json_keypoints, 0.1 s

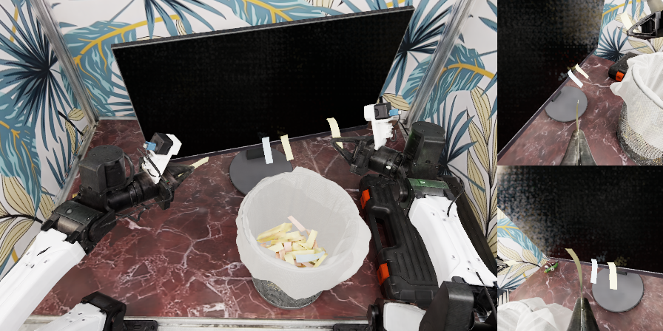R 332 -199 311, 61 78 -14, 68 -60 -42, 0. L 258 123 299, 64 -72 -27, -75 -66 -4, 0. Camera -208 -12 867, 65 1 -76, 1 -100 0
{"right": {"points": [259.5, -292.8, 327.3, 325.4, -192.8, 314.9, 339.0, -204.8, 306.6]}, "left": {"points": [181.2, 209.1, 331.3, 250.2, 116.0, 298.5, 265.5, 129.3, 299.2]}}

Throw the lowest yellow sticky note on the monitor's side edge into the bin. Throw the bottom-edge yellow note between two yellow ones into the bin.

{"right": {"points": [224.3, -282.9, 345.7, 293.4, -186.1, 326.9, 306.4, -199.0, 318.9]}, "left": {"points": [169.1, 176.7, 348.5, 237.8, 85.8, 309.8, 252.7, 99.1, 310.1]}}
